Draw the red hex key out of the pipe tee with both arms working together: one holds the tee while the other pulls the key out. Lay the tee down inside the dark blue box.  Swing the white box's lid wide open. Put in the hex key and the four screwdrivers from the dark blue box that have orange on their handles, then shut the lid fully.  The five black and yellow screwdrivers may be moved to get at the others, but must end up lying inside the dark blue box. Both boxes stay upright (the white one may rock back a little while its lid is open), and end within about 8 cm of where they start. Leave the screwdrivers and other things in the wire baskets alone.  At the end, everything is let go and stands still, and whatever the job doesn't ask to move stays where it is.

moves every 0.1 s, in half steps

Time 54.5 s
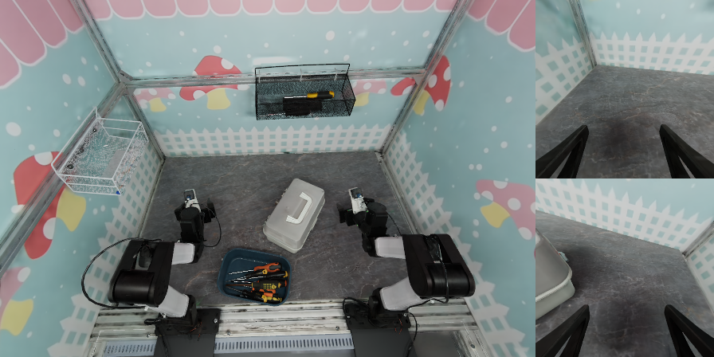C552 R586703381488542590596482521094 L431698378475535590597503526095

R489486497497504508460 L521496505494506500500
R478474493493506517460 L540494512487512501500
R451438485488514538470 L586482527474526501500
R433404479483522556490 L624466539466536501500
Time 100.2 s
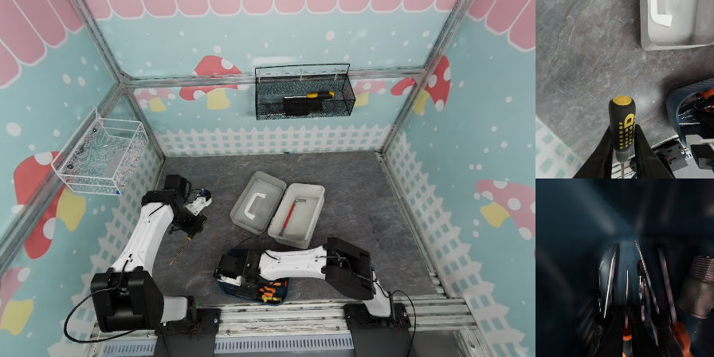C552 R484723305484599502519501598010 L440690345507599515588501452026

hold
hold
hold
R501498501500500500490
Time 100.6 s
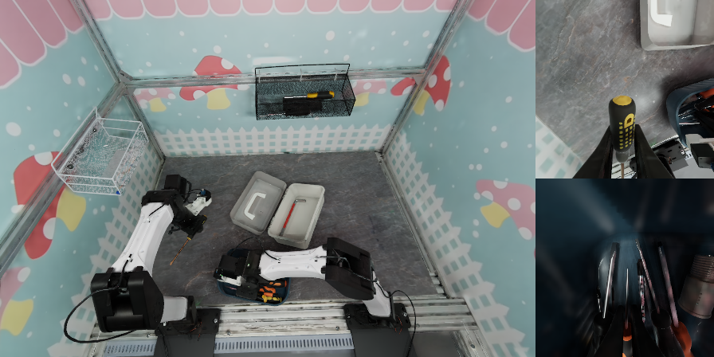C552 R484723305484599502519501598006 L440690345507599515588501452026

R501498501500500500490
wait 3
R500482503
R501464501
R499434501
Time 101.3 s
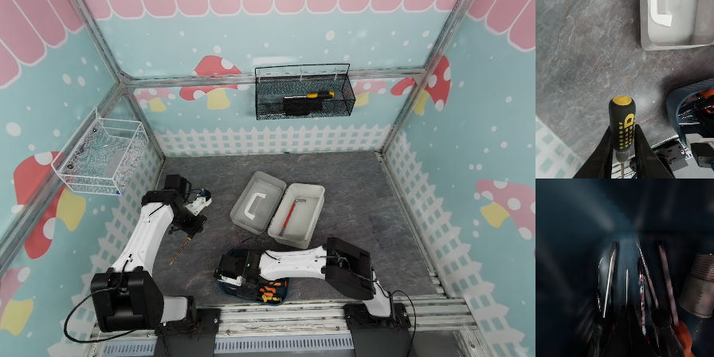C552 R485722305486599502519501598002 L440690345507599515588501452026

R496406501
R493372504501500507499
R496350501501498507499
R501366499501498507499
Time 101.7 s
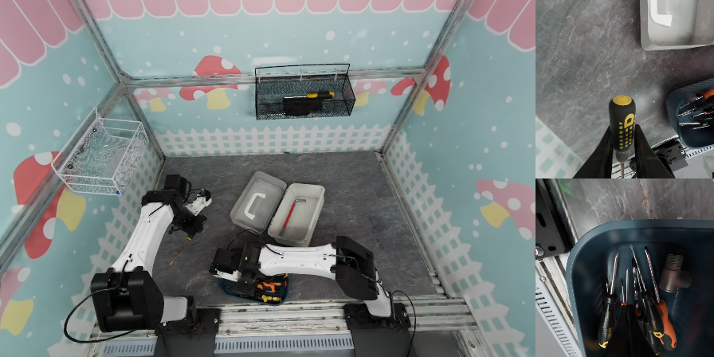C552 R483711306485599502519501598002 L440690345507599515588501452026

R509392498
R516436497
R516460497
R509466498
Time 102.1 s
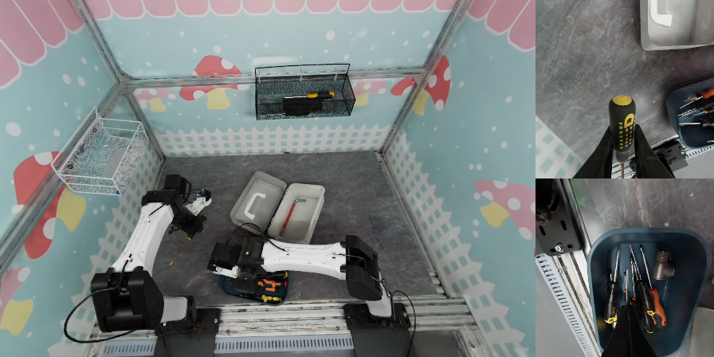C552 R484702305486599502519501598002 L440690345507599515588501452026

R500466500
R496464501501500507499
R494466500501500507499
R496474501501500507499
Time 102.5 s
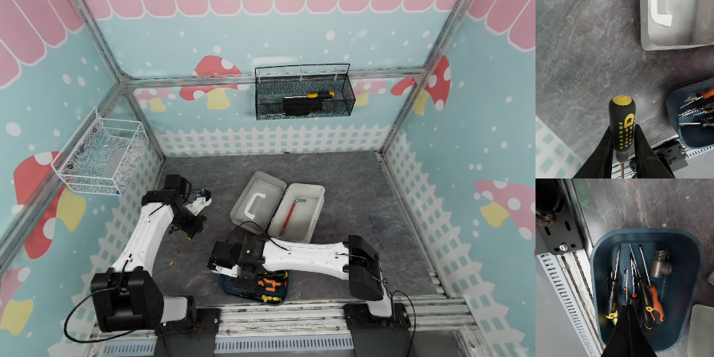C552 R484699306484599502519501598002 L440690345507599515588501452026

R497484500
hold
R500504500
R500504500
R499504499
R499504499
R499504499
R499504499
R500504500
R500504500
R500504500
R500504500
R500504500
R500504500
R501504499
R501504499
R501504499
R501504499
R511502515500508497499
R520498528500518497499
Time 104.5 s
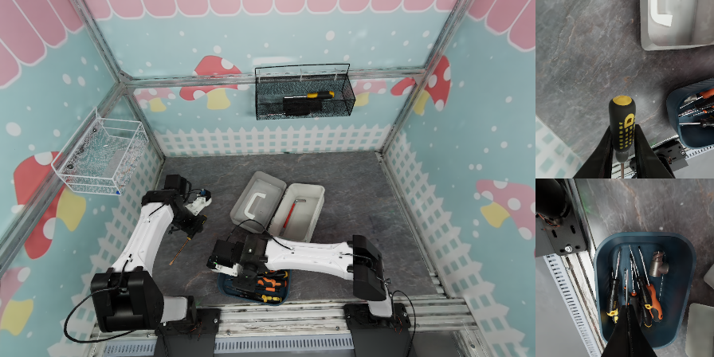C552 R484697306483598502520501598002 L440690345507599515588501452026

R542490565500542497499
R564484596499564499499
R581474621499580499499
R588464628500586500499
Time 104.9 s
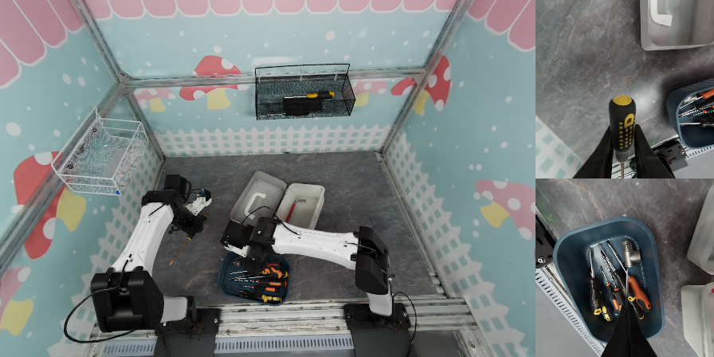C552 R493697320485599504547503588002 L440690345507599515588501452026

R587464624501588499499
R588472620502588496499
R590478618500590494499
R587476621502590496499
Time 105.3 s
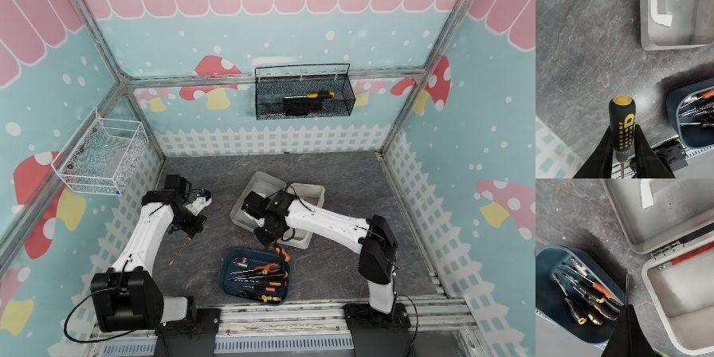C552 R506694339489599509581503559002 L440690345507599515588501452026

R585480625503592497499
R587490624502590496499
R587506621498590491499
R588516620496590490499
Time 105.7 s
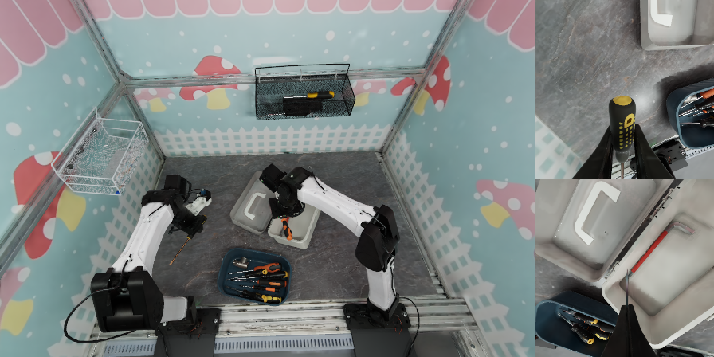C552 R518690359493599514598505517002 L440690345507599515588501452026

R582520606496584490499
R578522596496578490499
R564540569496560490499
R551560548496546490499
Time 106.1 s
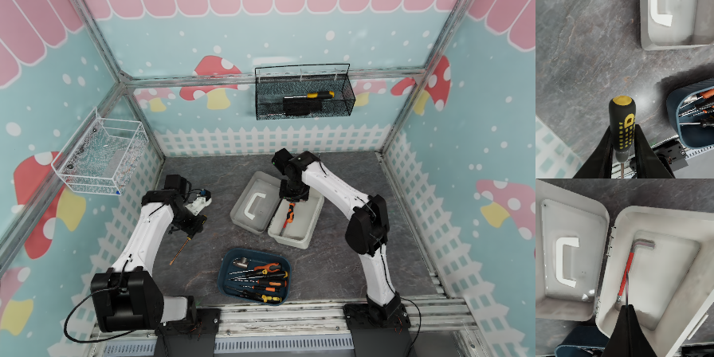C552 R528694374499599513598504480002 L440690345507599515588501452026

R543590521496528490499
R533612510498518491499
R527610506500510494499
R519584515507508499499
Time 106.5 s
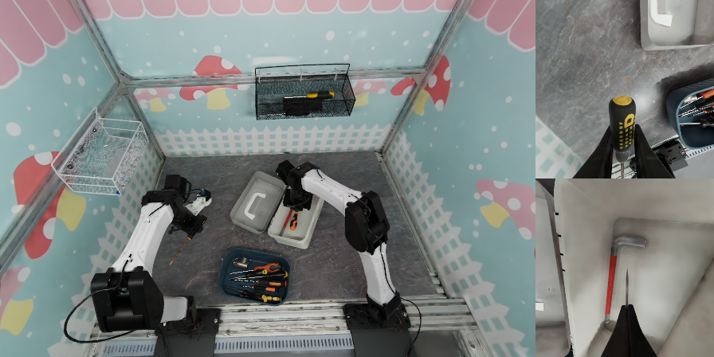C552 R534710372504600507596498473002 L440690345507599515588501452026

R510554523511506501499
R506538524511504501499
R506520522510504499499
R508514515507504499499
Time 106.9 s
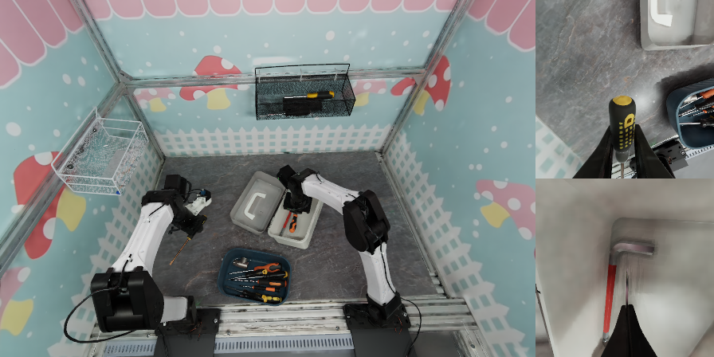C552 R533715374502599511596501472002 L440690345507599515588501452026

R512510511504504496514
R512508508503504495514
R514504506503504495511
R515504505502504496500
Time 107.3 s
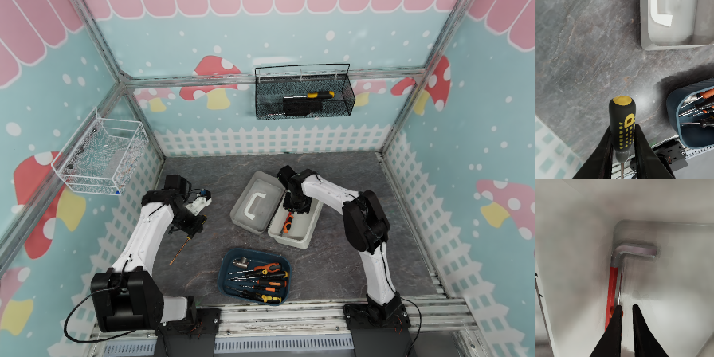C552 R533716374502599512596502472015 L440690345507599515588501452026

R515506505502504496500
R511504503
R503480503
R494458503
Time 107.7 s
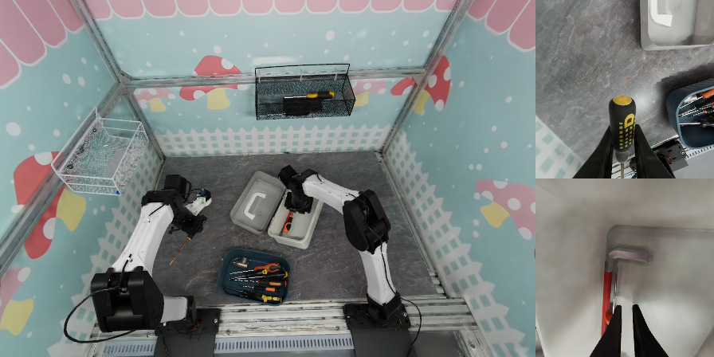C552 R535716375504599512595500470015 L440690345507599515588501452026

R484416503
R478382506
R480394496499496499513
R487430477492492494513
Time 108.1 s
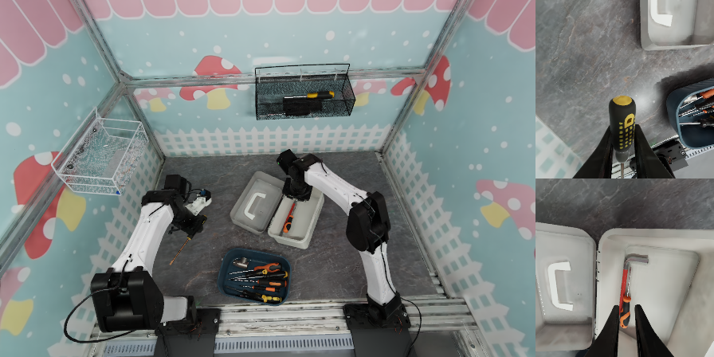C552 R532698380500598519595506470024 L440690345507599515588501452026

R481482434485474489508
R468504410486456491500
R448510385491434492500
R433490375497418500500
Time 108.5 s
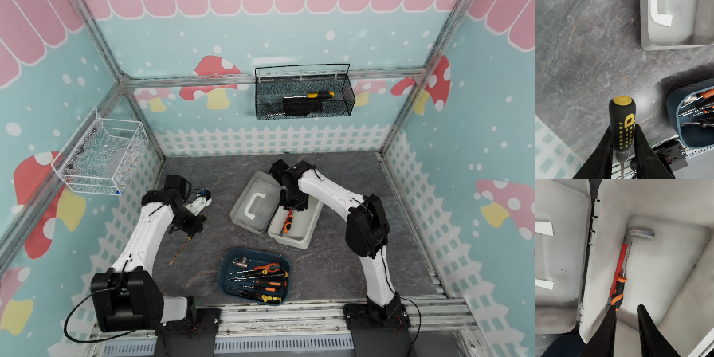C552 R528701366505599510599496489028 L440690345507599515588501452026

R417470378505410509500
R412466380506406513500
R412474380505404514500
R415484378502404511500
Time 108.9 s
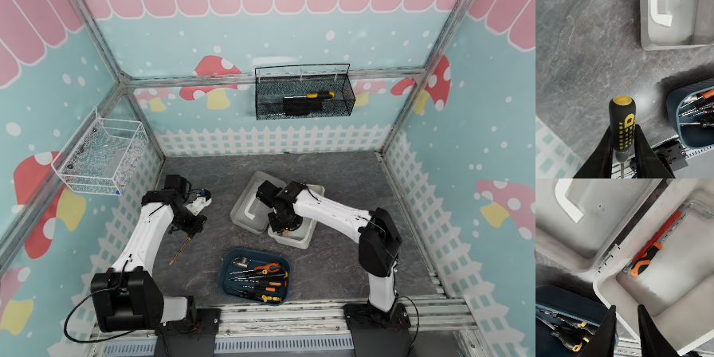C552 R517698346498599512594498534028 L440690345507599515588501452026

R416488376501404510500
R416486374501404510500
R416484371501404510500
R418484369498404510500
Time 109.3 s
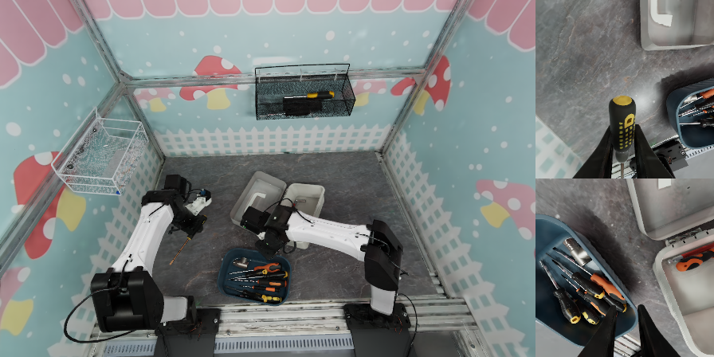C552 R504699327492599510568498573028 L440690345507599515588501452026

R423488373498408510500
R426494376497410508500
R438508397497424508500
R446522416495438507500
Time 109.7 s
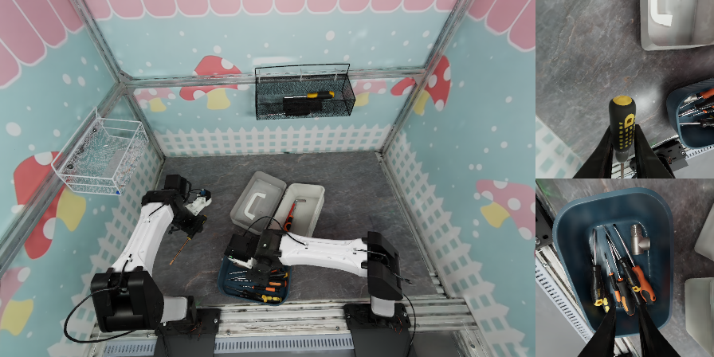C552 R495699309487599506533498594028 L440690345507599515588501452026

R462536448497458505500
R473548467494472503500
R484540479496482501500
R485524484494488503500
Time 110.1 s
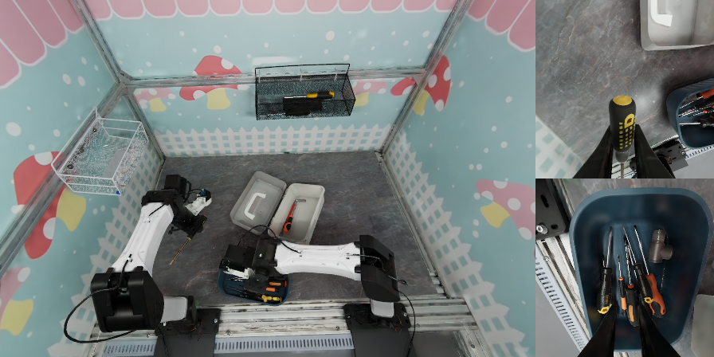C552 R492704306486599505522498598028 L440690345507599515588501452026

R487512485494490503500
R489508485494492503500
R491508484493492501500
R492508485493492501500
